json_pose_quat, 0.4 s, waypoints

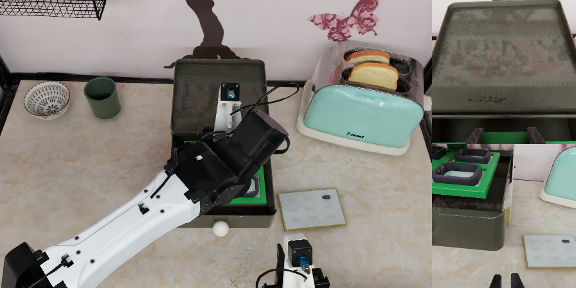R 218 -126 191, 94 11 -32, 12 -99 1, 10. L 416 -23 254, 81 3 -59, 1 -100 -4, 32. Camera 5 0 867, 54 -1 -84, 1 -100 2
{"right": {"position": [0.218, -0.126, 0.191], "rotation": [0.029, -0.809, -0.051, -0.584], "gripper": 0.010}, "left": {"position": [0.416, -0.023, 0.254], "rotation": [0.021, -0.890, 0.004, -0.455], "gripper": 0.032}}

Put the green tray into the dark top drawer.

{"right": {"position": [0.218, -0.125, 0.191], "gripper": 0.009}, "left": {"position": [0.415, -0.020, 0.252], "rotation": [0.009, -0.888, 0.002, -0.461], "gripper": 0.015}}
